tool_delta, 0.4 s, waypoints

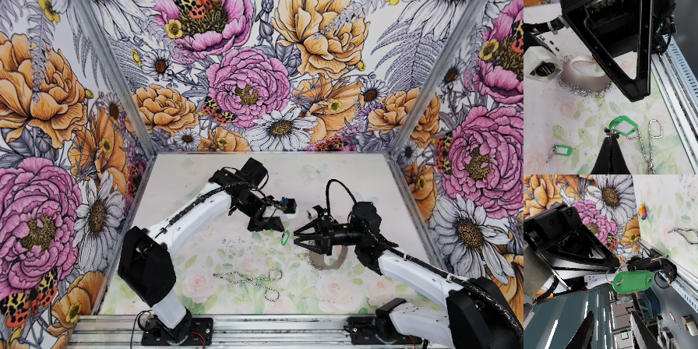R 103 665 332, -100 8 -4, 9 96 -27, 33. L 52 673 367, 67 72 -18, -24 -1 -97, 1. Camera 886, 0 76 65, 100 0 0

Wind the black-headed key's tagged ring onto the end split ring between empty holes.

R497502491498499501501 L500500500500500500499
